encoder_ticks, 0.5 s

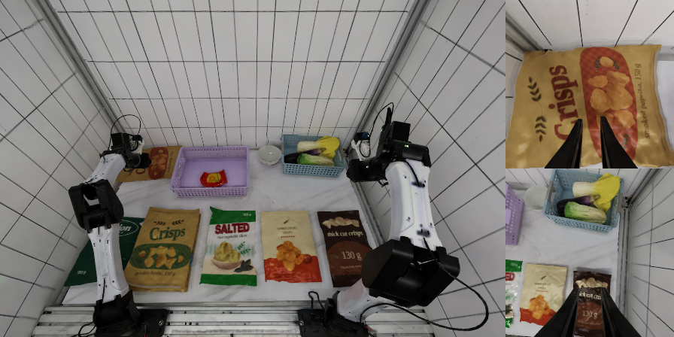R joints -19 95 101 -68 -12 -20, 384 -400 257, 50 4 -86, 7 -100 0, 32. L joints 15 149 131 -37 7 11, 623 453 55, 61 3 -79, 4 -100 -1, 20. Camera -54 -65 801, 65 0 -76, 0 -100 0
1831,3128,3199,1278,1917,1817,32,2219,3739,3543,1633,2130,2170,20

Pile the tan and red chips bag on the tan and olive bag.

1831,3128,3199,1278,1917,1817,32,2213,3743,3465,1716,2121,2153,21
